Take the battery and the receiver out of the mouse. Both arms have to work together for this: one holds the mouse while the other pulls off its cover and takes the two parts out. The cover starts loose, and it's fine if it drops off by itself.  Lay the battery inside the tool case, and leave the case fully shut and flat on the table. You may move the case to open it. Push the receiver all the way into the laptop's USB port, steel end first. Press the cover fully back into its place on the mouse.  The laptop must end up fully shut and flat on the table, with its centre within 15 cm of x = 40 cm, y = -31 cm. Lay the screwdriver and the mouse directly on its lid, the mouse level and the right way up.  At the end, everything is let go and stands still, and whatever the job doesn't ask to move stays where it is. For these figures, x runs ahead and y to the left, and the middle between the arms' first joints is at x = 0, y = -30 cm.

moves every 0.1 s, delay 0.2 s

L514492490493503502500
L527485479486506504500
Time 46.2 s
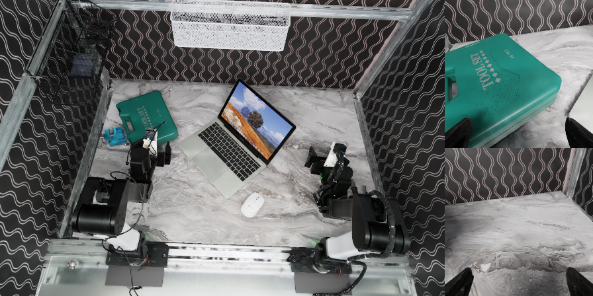C562 R601723372510525596599509487094 L443729381506537593599510490093

L545471466476510508500
L553468457468512511500
L555484446458512514500
L552504435450510517500
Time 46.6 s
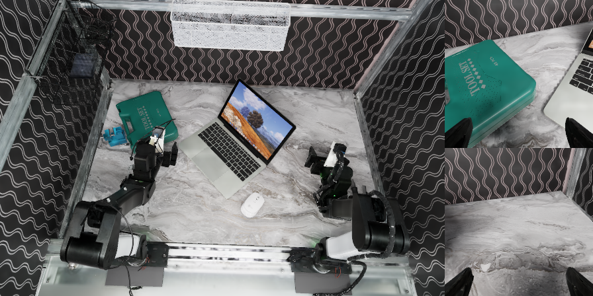C562 R601723372510525596599509487094 L454717377513543589597512480093

L551521429449509519500
L550523428453507519500
L547531432459505518495
L545534437464502517495
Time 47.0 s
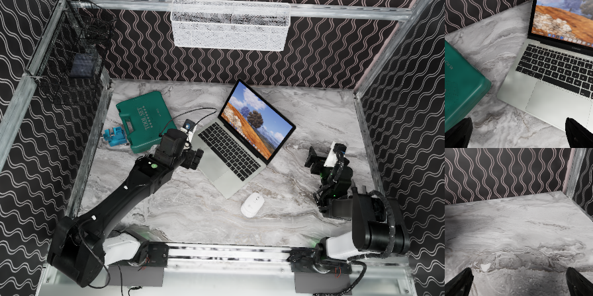C562 R601723372510525596599509487094 L479708364522571567589513457093

L548533444469501516494
L553529449472501514500
L556526453474502512500
L558524453474503511500
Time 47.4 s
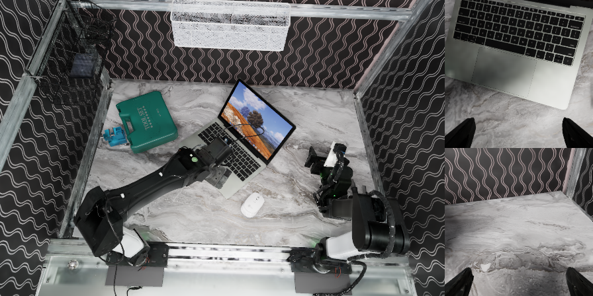C562 R601723372510525596599509487094 L500717346514592537582510443086

L555523455475503511495
L550521456476503510495
L535517461479502510500
L522513466482501510500
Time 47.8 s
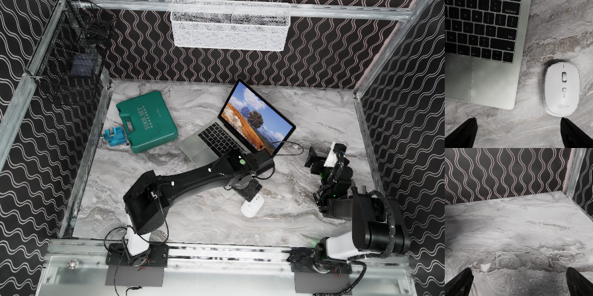C562 R601723372510525596599509487094 L524724334508598516576504435082

L505507476487500508500
L494504483491499507500
L488503488493498507500
L489502491495498506500
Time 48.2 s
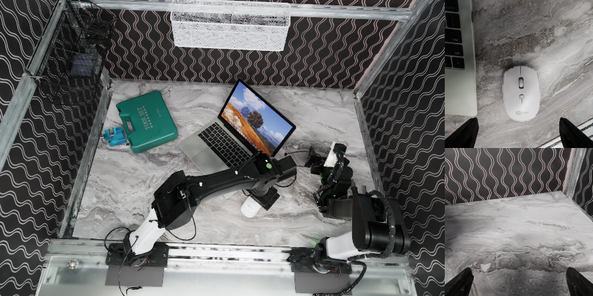C562 R601723372510525596599509487094 L535728327504600504574499433081

L491502492496499505500
L492502493496499505500
L493502495497499504500
L495502496498499503500
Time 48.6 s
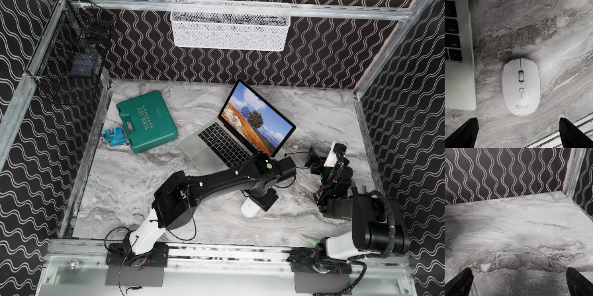C562 R601723372510525596599509487094 L534728326502600501574499433081

L497501498
L499501499
hold
hold
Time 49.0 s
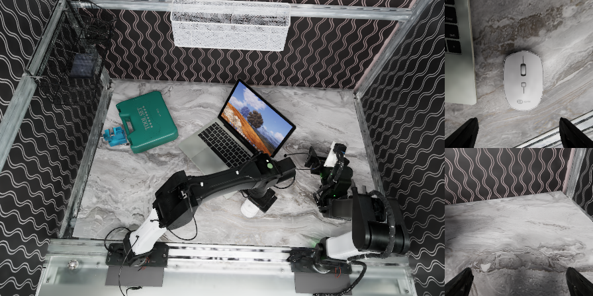C562 R601723372510525596599509487094 L532728325499600499575500434081

hold
hold
L508512504500499499500
L514525507500498499500
L515534508
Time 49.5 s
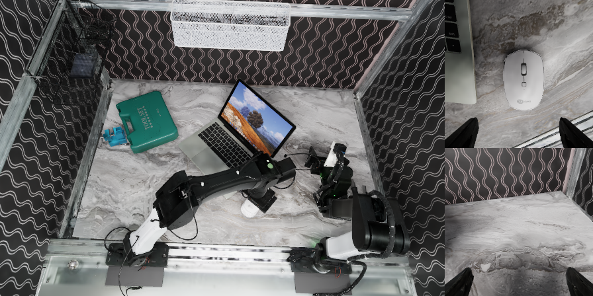C562 R601724372510525596599509487094 L532729325498600499575501434081

L513537507
L509531506501498497500
L505528504501499497500
L503524503
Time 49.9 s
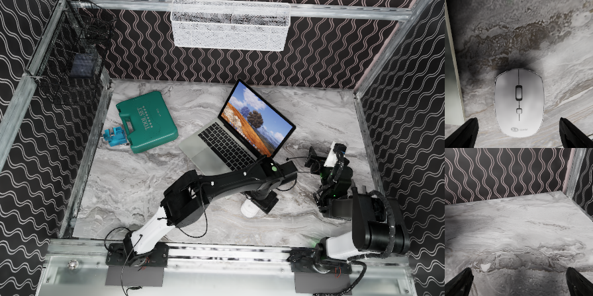C562 R601724372510525596599509487094 L535738326497600498576501435081

L503521503
L502514502
L501509502
L500506501
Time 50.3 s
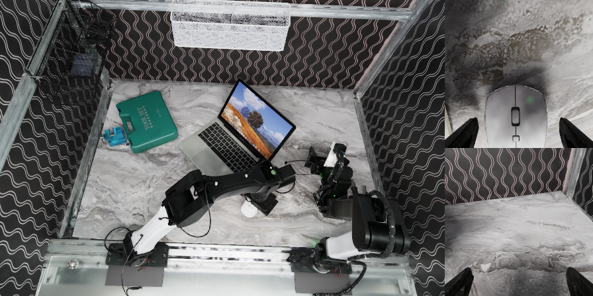C562 R601724372510525596599509487094 L536744326499600498576500435081

L499506501
L498506501
L498506501
L498505500
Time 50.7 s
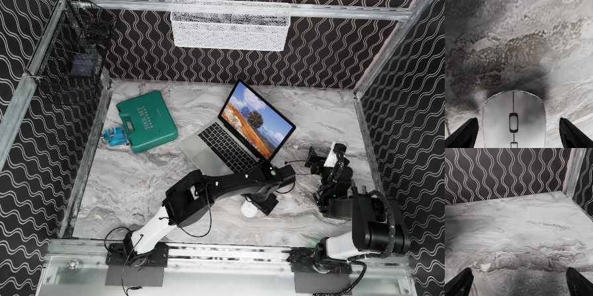C562 R601724372510525596599509487094 L537745327500600499576499435081

L498503500
L499502500
hold
hold
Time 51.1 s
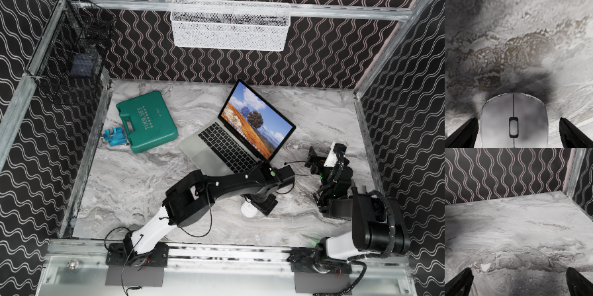C562 R601724372510525596599509487094 L537746326500600499576500435081

hold
L500500500500500501492
L500500500500500501492
L500499500500500501484
L500498501501500500484
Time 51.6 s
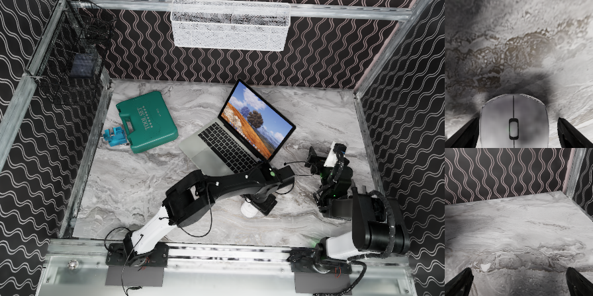C562 R601724372510525596599509487094 L537746326499600499576500435076

L500497501501500500484
L500497501501500500484
L500497501501500500484
L500497501500499500484
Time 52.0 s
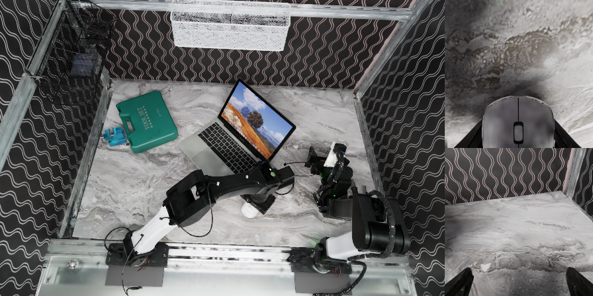C562 R601724372510525596599509487094 L536747326499600498576500435058

L500497501500500499492
L501497500500500499492
L499488500500500499492
L496478500
